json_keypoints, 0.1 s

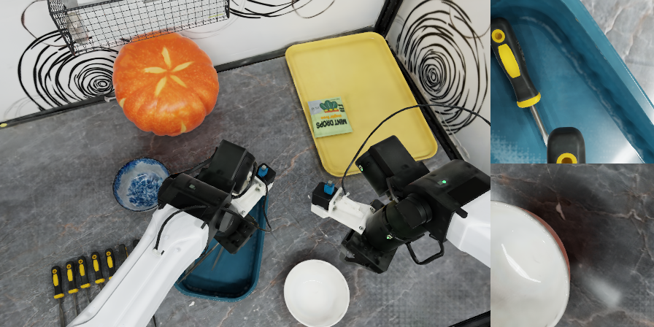R 220 -213 121, -1 31 -95, 55 -79 -26, 26. L 335 -41 81, 8 -22 -97, -88 -48 4, 15. Camera 148 -3 754, 41 -13 -90, -31 -95 0
{"right": {"points": [221.7, -249.6, 235.2, 207.7, -194.8, 126.9, 232.9, -230.8, 115.0]}, "left": {"points": [325.8, -14.7, 198.0, 319.9, -49.8, 82.0, 350.8, -33.1, 80.7]}}

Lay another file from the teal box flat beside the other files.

{"right": {"points": [221.6, -249.6, 235.3, 207.4, -194.4, 127.2, 233.1, -231.1, 115.0]}, "left": {"points": [323.5, -10.5, 226.2, 330.1, -46.1, 111.3, 347.8, -36.7, 111.2]}}
